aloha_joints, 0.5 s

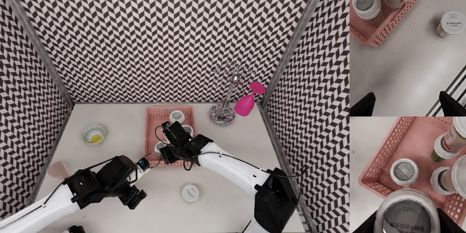R joints 44 95 77 -39 8 10, 325 -25 159, 48 28 -83, 51 -86 1, 72. L joints -51 61 53 -52 -2 -1, 176 104 161, 35 -37 -86, -75 -66 -2, 85. Camera -104 -26 884, 64 -1 -76, -1 -100 1
[-0.884, 1.066, 0.930, -0.904, -0.043, -0.009, 0.91, 0.763, 1.652, 1.351, -0.678, 0.135, 0.181, 0.77]

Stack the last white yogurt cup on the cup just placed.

[-0.928, 1.045, 0.919, -0.930, -0.028, -0.036, 0.92, 0.780, 1.676, 1.395, -0.646, 0.158, 0.194, 0.73]
